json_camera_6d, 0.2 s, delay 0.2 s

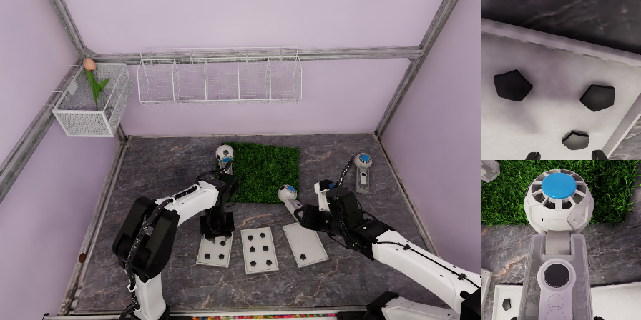R 196 171 849, -46 -1 89, 86 25 45, 47. L -67 257 887, 5 75 66, 99 -11 6, 32. Camera 878, -1 -64 -77
{"right": {"position": [0.196, 0.171, 0.849], "rotation": [0.226, -0.968, 0.109, 0.857, 0.251, 0.450], "gripper": 0.047}, "left": {"position": [-0.067, 0.257, 0.887], "rotation": [-0.121, -0.649, 0.751, 0.992, -0.114, 0.061], "gripper": 0.032}}

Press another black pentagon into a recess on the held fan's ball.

{"right": {"position": [0.195, 0.165, 0.849], "rotation": [0.235, -0.969, 0.077, 0.861, 0.244, 0.446], "gripper": 0.001}, "left": {"position": [-0.060, 0.260, 0.891], "rotation": [-0.115, -0.642, 0.758, 0.991, -0.126, 0.044], "gripper": 0.031}}
